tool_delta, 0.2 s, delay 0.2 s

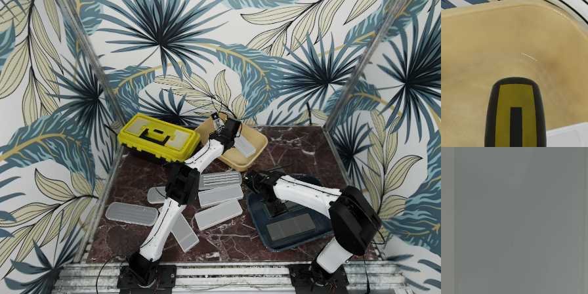R 237 822 360, 38 90 21, 31 9 -95, 67. L 13 785 730, -13 55 83, 90 -29 33, 27. Camera 883, 1 78 63, 100 -1 0

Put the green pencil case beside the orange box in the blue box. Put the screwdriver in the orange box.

R500500500500500500473 L488492537498504506474
